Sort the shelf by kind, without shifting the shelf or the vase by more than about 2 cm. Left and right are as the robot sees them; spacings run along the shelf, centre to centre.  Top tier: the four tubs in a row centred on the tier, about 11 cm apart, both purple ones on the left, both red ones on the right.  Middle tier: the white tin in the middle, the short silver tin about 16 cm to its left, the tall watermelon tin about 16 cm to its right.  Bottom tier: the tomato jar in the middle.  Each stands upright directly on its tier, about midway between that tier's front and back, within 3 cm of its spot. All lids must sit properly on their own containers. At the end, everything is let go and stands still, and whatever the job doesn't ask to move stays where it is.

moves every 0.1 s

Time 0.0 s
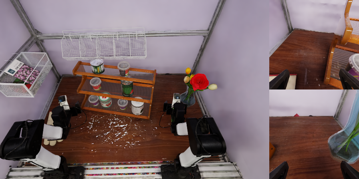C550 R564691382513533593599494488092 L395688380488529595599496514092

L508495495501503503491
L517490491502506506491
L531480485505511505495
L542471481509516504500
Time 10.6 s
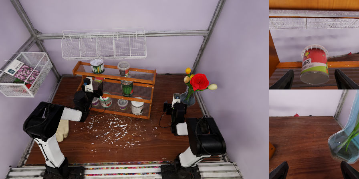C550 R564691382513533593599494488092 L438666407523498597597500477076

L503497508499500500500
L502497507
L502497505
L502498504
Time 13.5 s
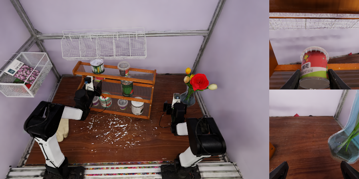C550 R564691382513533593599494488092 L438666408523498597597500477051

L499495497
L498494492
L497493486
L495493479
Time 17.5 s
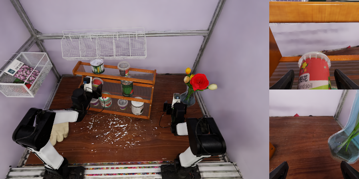C550 R564691382513533593599494488092 L437666403523511597597501477075

L501507505497500500493
L501506502498500500493
L500504501499500500493
L501501500499500500493
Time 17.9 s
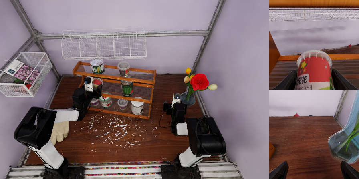C550 R564691382513533593599494488092 L438668404523513596597501477064

L500500500500500499493
L500498500500500499493
L500498500501500499493
L500498500501500499493
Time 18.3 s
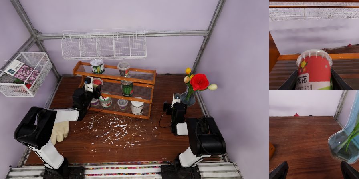C550 R564691382513533593599494488092 L438668404523514596597501477054

L500498500501500500493
L500498500501500500494
L500498500501500500495
L500498500501500500495
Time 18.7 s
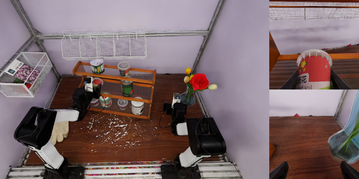C550 R564691382513533593599494488092 L438668404523514596597501477052

hold
L500489500501500500506
L500480500
L500474500
L499470499
L499473498
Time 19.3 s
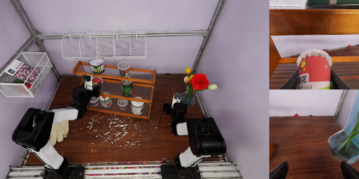C550 R564691382513533593599494488092 L438664404523514596597501477052

L499481498
L500488497
L500491497
L499489498
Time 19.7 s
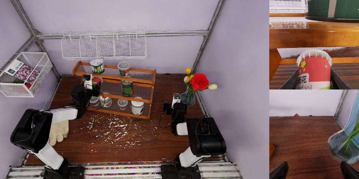C550 R564691382513533593599494488092 L438664404523515596597501477052

L499488498
L499490499
L500493500
L500498500
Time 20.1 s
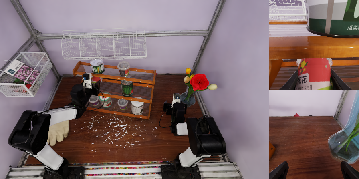C550 R564691382513533593599494488092 L437660404523513597597501477052

hold
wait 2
L498501487
L496500473500501500500
L496500460501502499500
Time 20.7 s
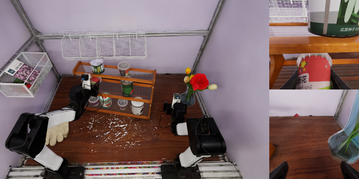C550 R564691382513533593599494488092 L436659399523512597597501477052

L499501454502503499500
L503503454503504499500
L508503455504505499500
L511501456505506498500
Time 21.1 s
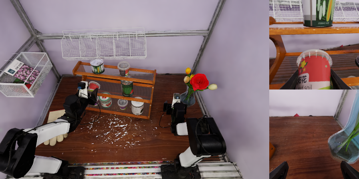C550 R564691382513533593599494488092 L438658384528509596596501472052

L513499457506506498500
L518503460505507498500
L523508463504508499500
L518510475502506499500
